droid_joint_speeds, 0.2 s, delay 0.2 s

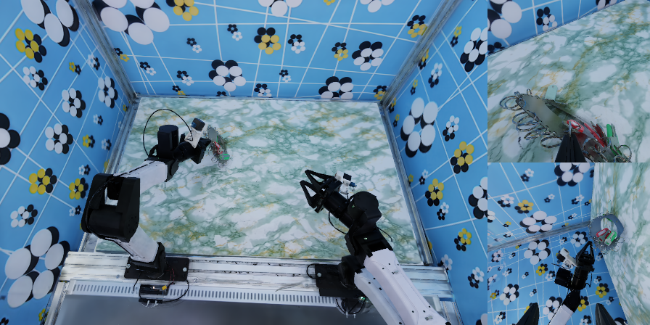R joints 17 34 12 15 -26 101, 244 -155 205, 73 68 -10, -24 12 -96, 46. L joints -5 94 46 16 29 16, 423 176 120, 68 -57 -47, -64 -77 2, 1. Camera -115 12 918, 50 3 -87, 5 -100 -1

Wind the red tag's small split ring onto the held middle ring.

[0.00, 0.00, 0.00, 0.00, 0.00, 0.00, 0.50, 0.21, 0.03, -0.46, 0.59, 0.23, 0.06, 1.00]
